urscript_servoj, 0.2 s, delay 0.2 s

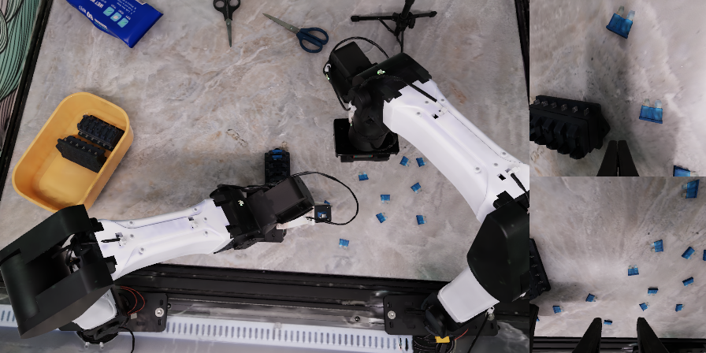R joints 29 101 83 -74 1 28, 275 -151 112, -2 -4 -100, 2 -100 4, 30. L joints -62 99 54 -25 -13 30, 199 0 26, 36 -20 -91, -93 -2 -36, 0. Camera -2 -5 845, 31 3 -95, 1 -100 -3
servoj([0.5113, 1.7689, 1.4434, -1.2850, 0.0179, 0.4939]) # right
rq_move(170) # right
servoj([-1.0883, 1.7239, 0.9425, -0.4344, -0.2190, 0.5295]) # left
rq_move(255) # left

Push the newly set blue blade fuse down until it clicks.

rq_move(173) # right
servoj([-1.0768, 1.7071, 0.9451, -0.4078, -0.2420, 0.5315]) # left
